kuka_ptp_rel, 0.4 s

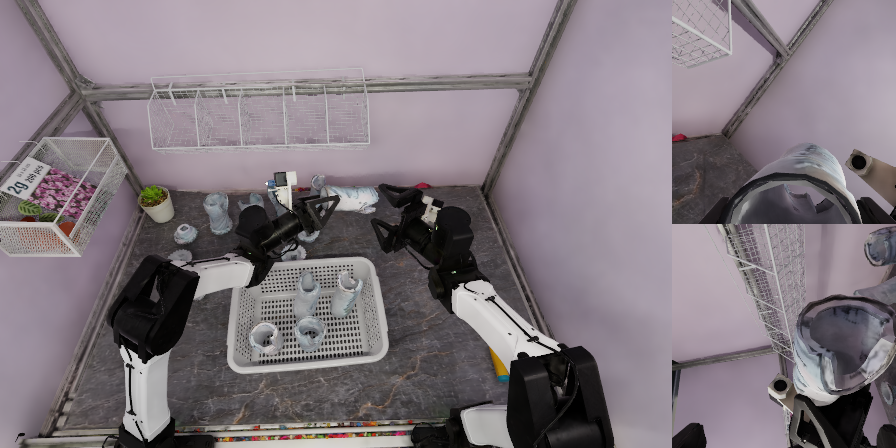R joints 10 77 47 27 -29 100, 406 -156 305, 79 62 -4, -15 12 -98, 88. L joints -29 118 72 59 30 -46, 460 -47 273, 49 -85 20, -73 -28 62, 61. Camera -116 -50 876, 64 -1 -77, -3 -100 -1

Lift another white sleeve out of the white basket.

R: GRIP(88.8)
L: PTP_REL {A1 -0.03, A2 0.27, A3 0.06, A4 0.70, A5 0.04, A6 -0.03}
L: GRIP(19.1)
